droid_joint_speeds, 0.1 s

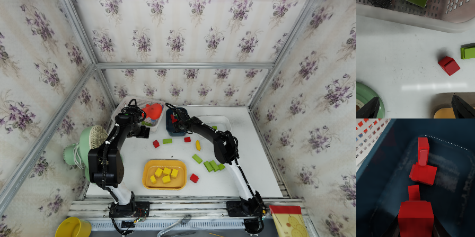R joints 34 145 121 -30 5 7, 515 53 50, 55 30 -78, 45 -89 -3, 31. L joints -3 99 83 -60 1 1, 369 287 141, 26 -1 -97, -5 -100 0, 89. Camera -123 64 889, 64 -1 -77, -1 -100 1

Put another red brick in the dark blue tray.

[0.00, 0.00, 0.00, 0.00, 0.00, 0.00, 1.00, 0.00, 0.00, 0.00, 0.00, 0.00, 0.00, 0.00]
